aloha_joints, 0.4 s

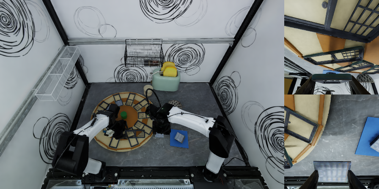R joints 52 104 83 -68 -1 53, 211 -41 112, 0 1 -100, -5 -100 -1, 51. L joints -16 82 47 -49 28 -108, 220 167 83, -2 -49 -87, 100 3 -3, 54. Camera -123 66 885, 64 0 -77, 0 -100 0
[-0.284, 1.439, 0.827, -0.850, 0.489, -1.883, 0.56, 0.903, 1.815, 1.442, -1.193, -0.018, 0.934, 0.53]

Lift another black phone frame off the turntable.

[-0.442, 1.529, 0.938, -0.832, 0.468, -1.915, 0.45, 0.959, 1.929, 1.585, -1.239, -0.013, 1.118, 0.48]
